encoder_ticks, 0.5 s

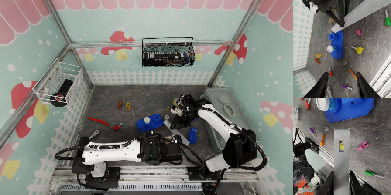R joints 19 88 71 -71 -36 6, 227 -124 160, -14 56 -82, 20 -79 -58, 24. L joints -88 92 92 -76 -38 -7, 122 -12 240, 63 -15 -76, -76 -33 -56, 48. Camera -115 47 883, 63 -1 -78, -1 -100 0
2262,3048,2860,1244,1639,2114,24,1051,3098,3097,1179,1614,1964,48

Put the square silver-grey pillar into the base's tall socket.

2262,3048,2860,1244,1639,2114,11,1036,3227,3186,1276,1553,2220,47
